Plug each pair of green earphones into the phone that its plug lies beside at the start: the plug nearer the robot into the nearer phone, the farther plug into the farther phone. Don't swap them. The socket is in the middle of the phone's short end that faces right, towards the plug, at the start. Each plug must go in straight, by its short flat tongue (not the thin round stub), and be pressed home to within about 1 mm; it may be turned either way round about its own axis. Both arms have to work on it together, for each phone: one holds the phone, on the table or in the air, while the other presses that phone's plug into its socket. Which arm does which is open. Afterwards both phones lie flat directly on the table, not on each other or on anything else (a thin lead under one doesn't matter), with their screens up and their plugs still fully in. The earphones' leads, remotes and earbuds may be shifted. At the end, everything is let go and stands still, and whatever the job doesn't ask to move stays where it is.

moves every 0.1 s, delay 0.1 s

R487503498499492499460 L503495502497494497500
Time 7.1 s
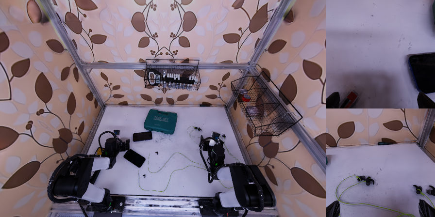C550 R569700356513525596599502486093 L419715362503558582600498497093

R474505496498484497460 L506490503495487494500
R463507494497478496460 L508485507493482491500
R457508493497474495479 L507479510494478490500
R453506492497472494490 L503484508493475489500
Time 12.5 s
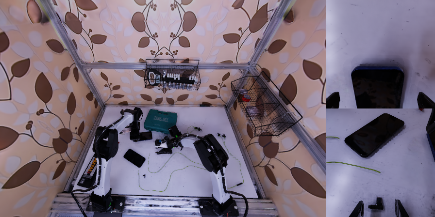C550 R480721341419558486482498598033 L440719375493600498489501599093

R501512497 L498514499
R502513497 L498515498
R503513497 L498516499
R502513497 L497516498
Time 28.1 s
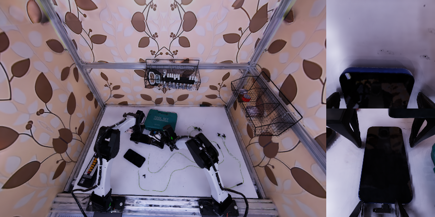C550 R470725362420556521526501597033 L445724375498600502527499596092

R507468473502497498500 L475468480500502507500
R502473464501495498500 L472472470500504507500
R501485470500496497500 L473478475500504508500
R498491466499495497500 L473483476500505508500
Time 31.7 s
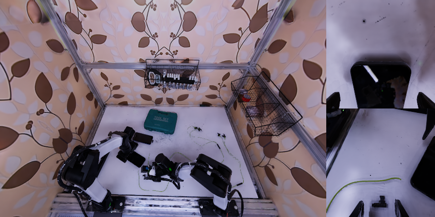C550 R461721304418556496494498600033 L433721339497600502553499585092

R502503501 L492499500501499503500
R502502500 L497500499
R502502499
hold
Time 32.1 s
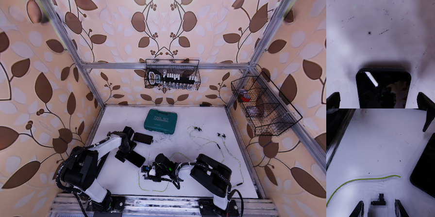C550 R462721304418558497495498600033 L431720340494600504553500585092

hold
hold
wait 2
R498502500500499500500 L499500503
R497505500 L497501506
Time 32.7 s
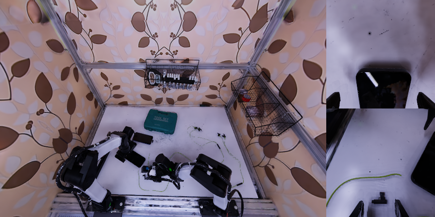C550 R462722304419558497495499600033 L431720340494600504553500585092

R496507500499498500500 L496501508
R494505501 L496502510
R492501502 L499506510
R490497501501498503500 L501509509
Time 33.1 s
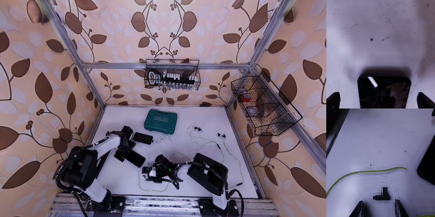C550 R463726303420560495495501600033 L429720340493600504552500586092

R492498501501498502500 L502510507
R493499501 L502510507
R494501501 L502512506
R494502501 L502514504
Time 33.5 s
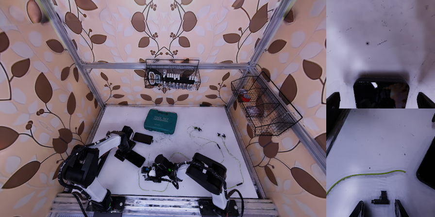C550 R462726303419559495494500600033 L429722342494600505552499585092

R495502501 L501513502
R496502501 L501511500
R497503500 L501508501
R497503500 L501507500
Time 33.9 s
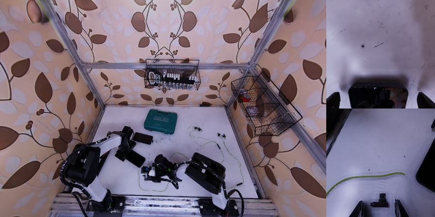C550 R461726304419558495494500600033 L429724342494600505552499585092

R498502500 L501507500
R500502500 L501507499
R500502499 L501506499
R500503499 L501503499
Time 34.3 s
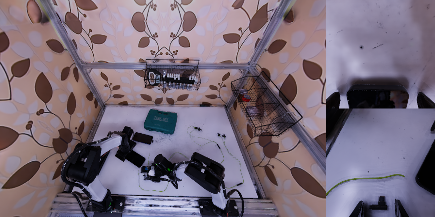C550 R460726304418558495494500600033 L429725342494600505552499585092

R501502499 L501501500
R501502499
R501502499
R501502500
R502501499500500499490 L500500500500501500487
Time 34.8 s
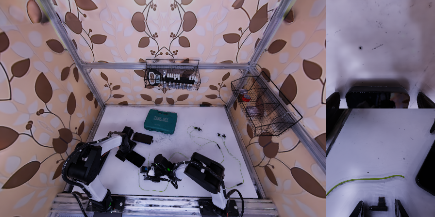C550 R460726304419558495493500600033 L429725342494600504553500585092

R502499499500500499490 L500500500500501501487
R502499500500500499488 L500500500500500501481
R502499501500501499492 L500500500500500501488
R502499502500502499489 L500500500500500501460
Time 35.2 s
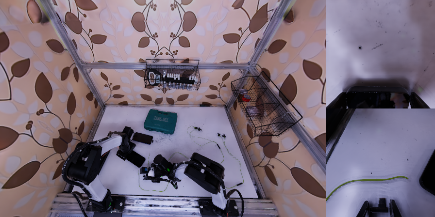C550 R460726303419558493492500600019 L429725342494600504553500585073

R502499503500502499492 L500499500500500501460
R502499503500502499493 L499499500500500501460
R503499503500502499493 L499500500500500501460
R502499503500502499493
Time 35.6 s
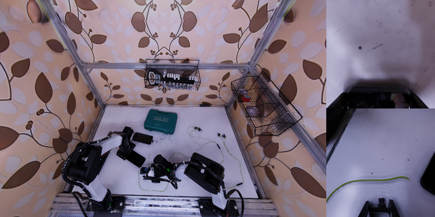C550 R460726303419558493492500600018 L429725342494600504553500585071

R502499503
R503499503
R502499503
R502499502
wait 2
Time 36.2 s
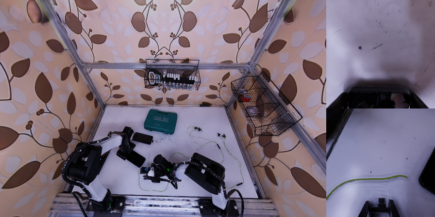C550 R460726303419559494493500600018 L429725342494600504553500585071

hold
R500486499500500501483
R500473499
R499470504500504502490
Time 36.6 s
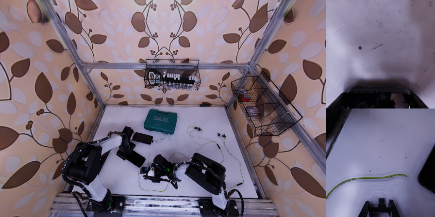C550 R461726303421561495494500600018 L429725342494600504553500585071

R496468510501508506490
R493476517501515508490
R493483521501519509490
R491484526502522510490
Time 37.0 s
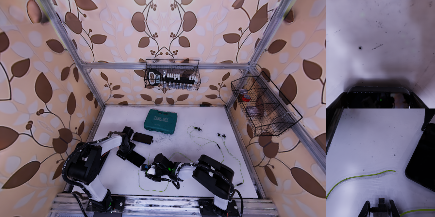C550 R464722306423563504505501600018 L429725342494600504553500585071

R487479528504524513490
R485477529504524514490
R486479529504525514490
R487482529504525514490
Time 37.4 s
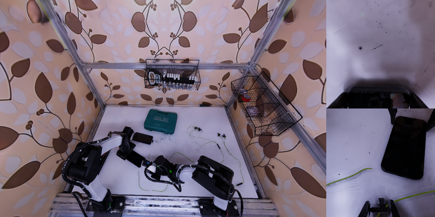C550 R465722313425562524530499595018 L429725342494600504553500585071

R488486528504524513490
R487491521503517512490
R485493515503511511490
R483490510503505511490
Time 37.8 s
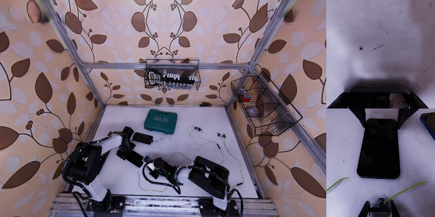C550 R465724320431560541550498586018 L429725342493600504553500585071

R480488507504502511490
R478487505504500512490
R478489504503499511490
R480491502503498510490
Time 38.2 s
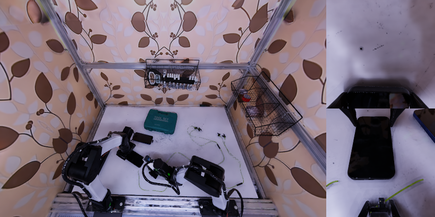C550 R465726321432558545554498584018 L429725342493600504553500585071

R481494501502497509490
R481496500502497508490
R483496500502497507490
R484496499501497506490
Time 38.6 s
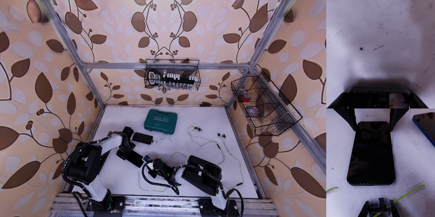C550 R463726322431555547555498584018 L429725342493600504553500585071

R486496498501497505490
R487496498500497505490
R487496498500497505490
R487496498500497505490
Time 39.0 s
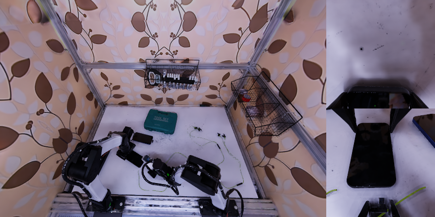C550 R462726323430554547555498584018 L429725342493600504553500585071

R489496497500497505490
R493495497500498504490
R495495497500498503490
R496495498
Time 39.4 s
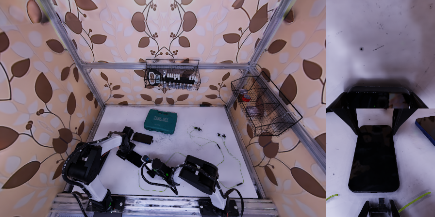C550 R460726322429553546554499584018 L429725342493600504553500585071

R497495500
R498495501
R498495502
R499496502
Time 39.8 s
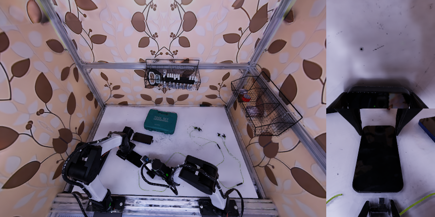C550 R460726322428552545553500585018 L429725342493600504553500585071

R499497502
R500497502
R500498501
hold
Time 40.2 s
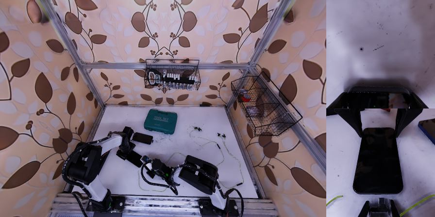C550 R459725322427551545553500585018 L429725342493600504553500585071

R500498501
R500498501
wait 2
R498501500
R496502500
R496502500
R496503500
R498505499
R499506499
R499506499
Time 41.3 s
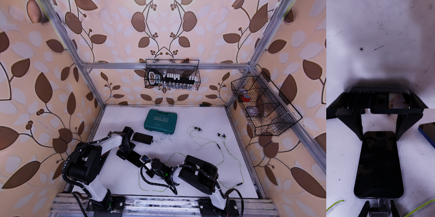C550 R458724322427550545553500585018 L429725342493600504553500585071

R499505499
R500504499
R500503499
R501503499
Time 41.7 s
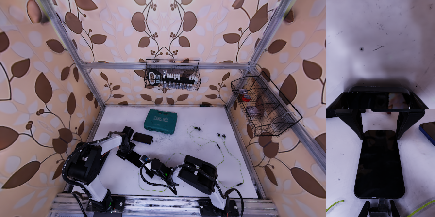C550 R458725322427551546553500585018 L429725342493600504553500585071

R501503499
R501503499
R501503499
R501503499
R501503499
R501503499
R501503499
R501502499
R501502500
R501502500
R501502500
R501502500
R501502500
R501502500
R501502500
R501502500
R504495498
R507487496500501499490
R507488496
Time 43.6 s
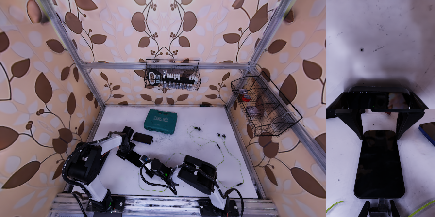C550 R458725322427551546553500585018 L429725342492600504553500585071

R505487497
R502484499501501503490
R502484501502501503490
R502484501502501503490
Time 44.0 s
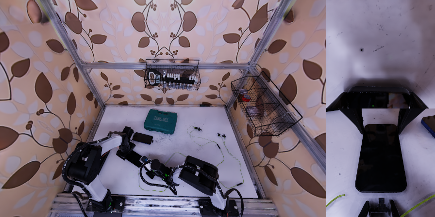C550 R459726321429554544553500585018 L429725342492600504553500585071

R501484501502501503490
R500485501502501504490
R499488501502501504490
R499493501502500503490
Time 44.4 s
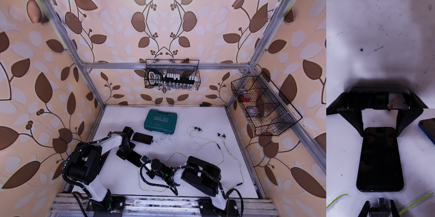C550 R460724321429554545553500585018 L429725342493600504553500585071

R498495501
R497494502
R498496501
R498497501
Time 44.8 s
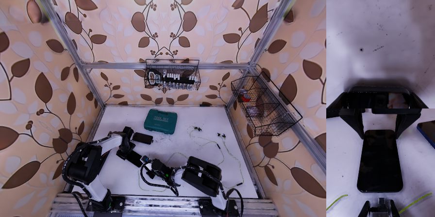C550 R460723321428552546554500584018 L429725343493600504553500585071

hold
hold
hold
hold
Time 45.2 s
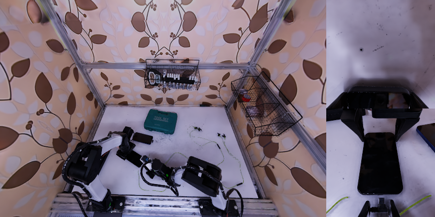C550 R459722321427551546554500584018 L429725343493600504553500585071

R500504500
R499507501
R499510501
R499514501
R500516501
R500517501499499497490
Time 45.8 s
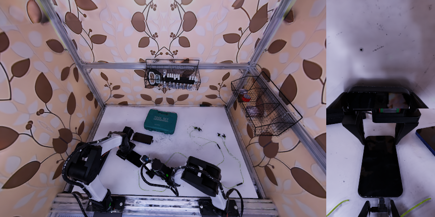C550 R459722321426549547554500584018 L429725343493600504553500585071

R499514501499499497490
R499512501
R498511501
R499511502
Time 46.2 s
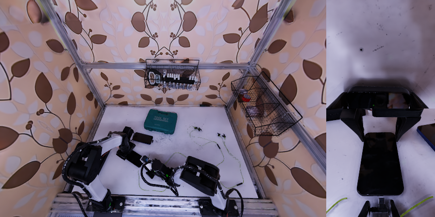C550 R459723321427550546553500585018 L429725343493600504553500585071

R498510502
R498510502
R499508500
R500505500
R500503500
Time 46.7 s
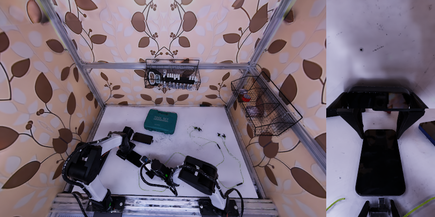C550 R459725321427551546553499585018 L429725343493600504553500585071

R500502500
hold
hold
hold
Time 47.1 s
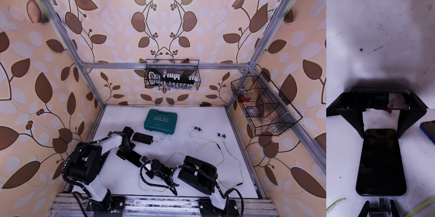C550 R458725321427551546553499585018 L429725343493600504553500585071

R500502500
R500502501
R500502502
R499501502
R500501502
hold
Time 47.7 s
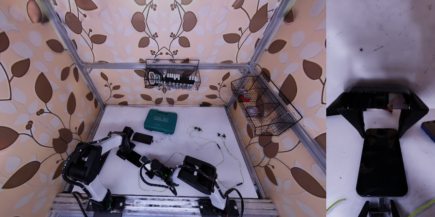C550 R458726321427551545552499585018 L429725343493600504553500585071

hold
hold
hold
hold
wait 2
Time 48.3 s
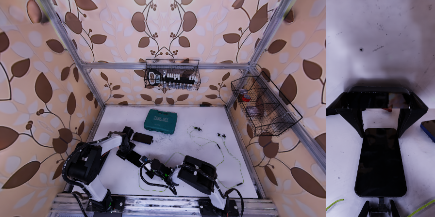C550 R458726322427552545553499585018 L429725343493600504553500585071

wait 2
L501500500
R498497502501500502490 L503500498499500499490
R497494503501501503490 L504501496498500498490
R493485505503501506490 L507501494497501497490
R489477507504501509490 L509502491496501495490
R484469509505500510490 L513502488495501494490
R480463510505500511490 L515502486494501493490
R478459511506500512490 L517503484493502492490
R478457512506501513490 L518503483493502492490
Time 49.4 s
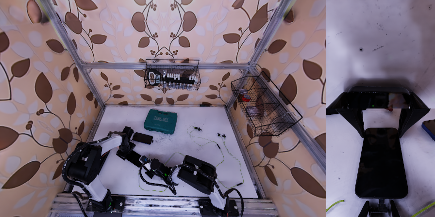C550 R457726322427552545552500585018 L429725343493600504553500585071

R477453513507501514490 L519503482492502491490
R478452513507501515490 L519503481492502492490
R477449513508501516490 L520503480492502491490
R475446514508501517490 L522503479491502490490
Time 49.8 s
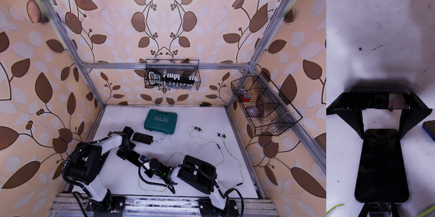C550 R457726323428553544552500585018 L429725343493600504553500585071

R474444514508501517490 L523503477491502490490
R473441515509501518490 L524503476490502489490
R473439515509501518490 L525503475490502489490
R473439515509501519490 L526503475490502489490
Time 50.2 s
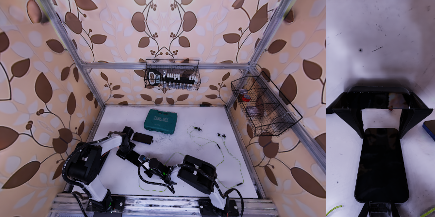C550 R456726323428554544552500585018 L429725343492600505553500585071

R474440514509501519490 L526503475490502488490
R474440514509501519490 L526503475489502488490
R474439514509501519490 L526503475489503488490
R474439514510501519490 L526503475489503488490
R474439514510501519490 L526503475490502488490
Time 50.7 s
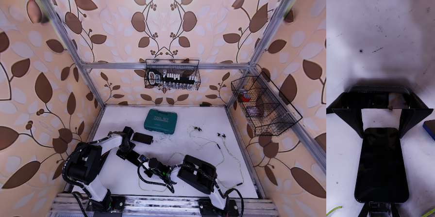C550 R456726323429554544552500585018 L429725343492600505553500585071

R474439514509501519490 L526503475489503488490
R474439514509500519490 L526503475489502488490
R480453510507500515490 L519503481491502490490
R486467507505500510490 L512502487494502492490
R490478505503500506490 L507502492495501494490
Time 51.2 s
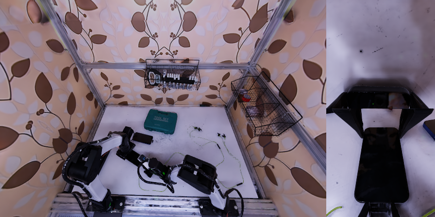C550 R456726323429555544552500585018 L429725343492600505553500585071

R495486503501501503490 L503501496497500496490
R500495500500501500490 L498500499499500498490
R502497499500501499517 L498499500499500499522
R503499498499500499517 L499497500499500500522
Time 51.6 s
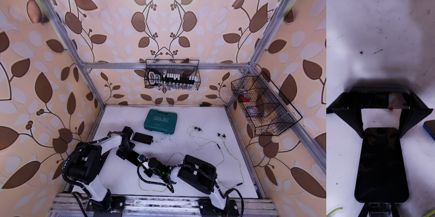C550 R456726323429555544552500585018 L428725343492600505553500585072

R507493496499500499514 L499485501500500500520
R511486494 L497473501
R519477490 L497462503
R524469486 L497455503
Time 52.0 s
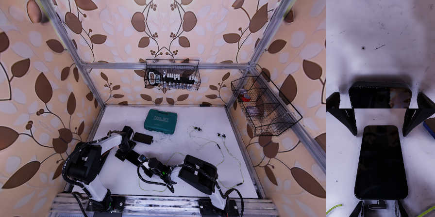C550 R457725322430556544553499585033 L429724342494600502553502585092

R528463484 L497451502
R530463483 L496452499
R523477486 L496466496
R514490490 L496478495
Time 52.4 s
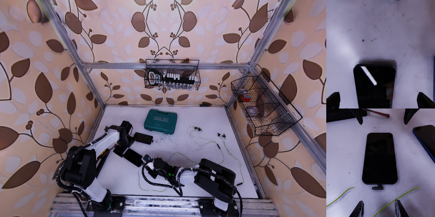C550 R465714318429554544553500585033 L429712345494600504553499585092

R508501493 L496487494
R508504494 L496489498
R507502495 L497489500
R506501495 L497489502
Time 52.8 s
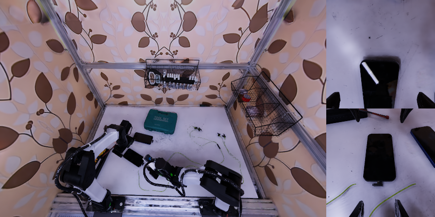C550 R466713318429555544553500585033 L429710343493600502552502585092

R504498497 L498489503
R501495499 L498491503
R499494500 L498495502
R499497500 L497499501
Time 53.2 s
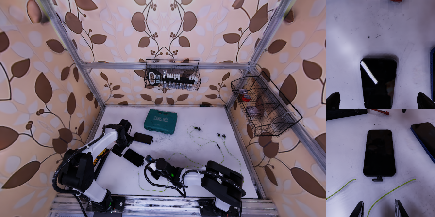C550 R468713317430556544553500585033 L429707343494600504553500585092

L498501500
L498501501
hold
hold
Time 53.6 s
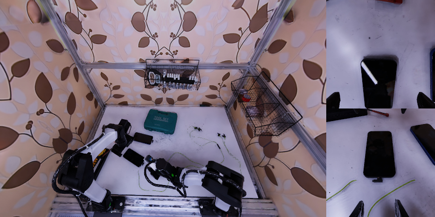C550 R468713317430556544553500585033 L428707343494600504553500585092

hold
hold
hold
hold
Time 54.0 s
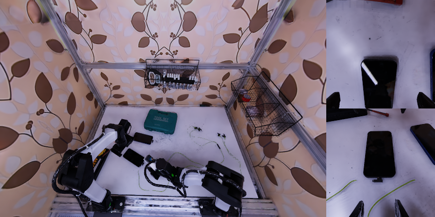C550 R468713317430556544553500585033 L428707343493600504553500585092

hold
hold
hold
hold
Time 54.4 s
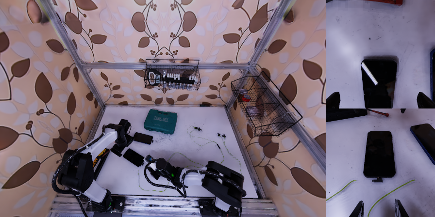C550 R468713317430556544553500585033 L428707343493600504553500585092

hold
hold
hold
hold
